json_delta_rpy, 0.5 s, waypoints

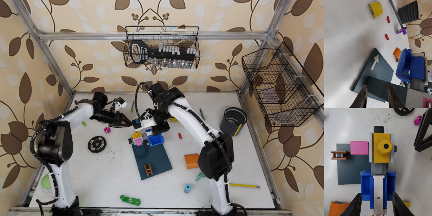R 325 -16 201, -1 38 -93, 93 35 14, 44. L 405 115 125, 0 -83 -56, -34 -53 78, 28. Camera -112 -78 901, 63 3 -78, 2 -100 -2

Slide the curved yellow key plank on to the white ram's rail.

{"right": {"position": {"x": 6.0, "y": -12.0, "z": -2.9}, "rotation": {"roll": -4.2, "pitch": -2.7, "yaw": -0.1}, "grip": 0.48}, "left": {"position": {"x": 0.0, "y": -0.2, "z": 0.2}, "rotation": {"roll": -0.1, "pitch": 0.0, "yaw": 0.0}}}
